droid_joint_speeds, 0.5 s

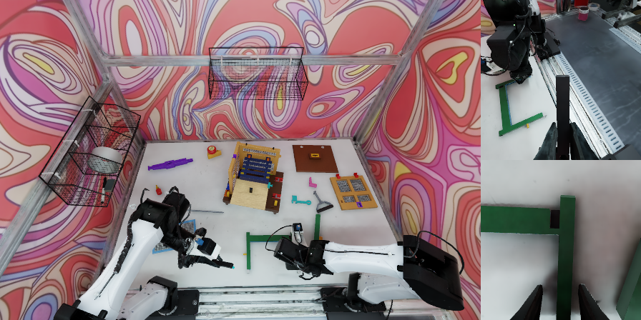R joints 66 77 30 -34 21 62, 141 -139 19, 38 -1 -92, 1 -100 2, 36. L joints -18 60 54 -92 58 102, 67 129 235, -33 -79 -52, -92 40 -3, 12. Camera -119 63 905, 63 -1 -77, -2 -100 -1

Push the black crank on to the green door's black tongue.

[0.14, -0.02, -0.03, 0.01, 0.12, 0.13, 0.61, 0.00, -0.01, 0.00, 0.00, 0.00, 0.00, 1.00]
